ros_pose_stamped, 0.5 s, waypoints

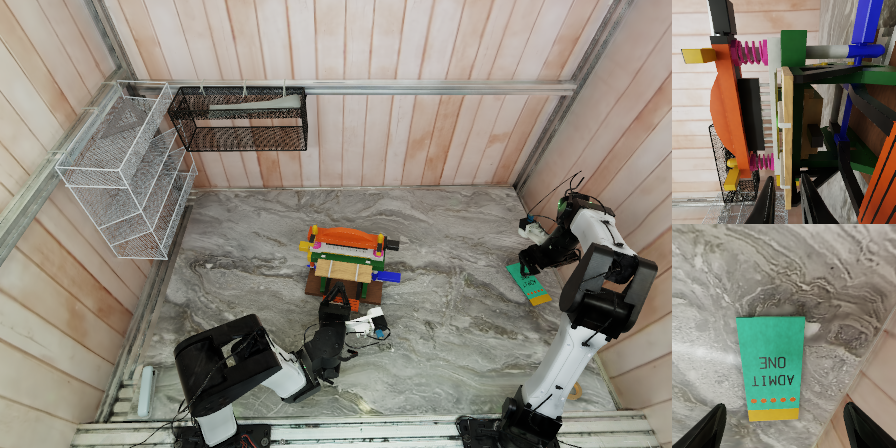R 385 -489 61, 7 -3 -100, 28 -96 5, 84. L 289 50 139, 98 -18 -2, -2 0 -100, 19. Camera -123 71 887, 63 -2 -78, -2 -100 0
right_pose: {position: {x: 0.3849, y: -0.4894, z: 0.0615}, orientation: {x: 0.989, y: 0.141, z: 0.034, w: 0.020}}
right_gripper: {position: 0.0844}
left_pose: {position: {x: 0.2885, y: 0.0503, z: 0.1394}, orientation: {x: -0.460, y: 0.547, z: -0.538, w: 0.446}}
left_gripper: {position: 0.0187}

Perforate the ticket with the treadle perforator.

right_pose: {position: {x: 0.3707, y: -0.4844, z: 0.0577}, orientation: {x: 0.990, y: 0.139, z: -0.002, w: 0.001}}
right_gripper: {position: 0.0851}
left_pose: {position: {x: 0.2886, y: 0.0502, z: 0.1395}, orientation: {x: -0.461, y: 0.547, z: -0.539, w: 0.446}}
